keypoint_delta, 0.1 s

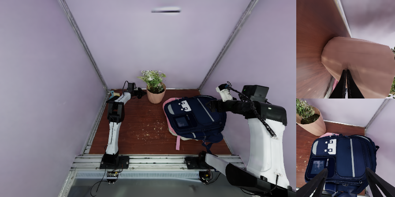R 414 448 332, -5 72 70, 99 -6 14, 86. L -32 679 645, 82 42 39, 28 -89 36, 0. Camera 790, -1 77 64, 100 1 0

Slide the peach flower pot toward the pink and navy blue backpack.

R500500500495500499504500500 L498497504502496501502496502
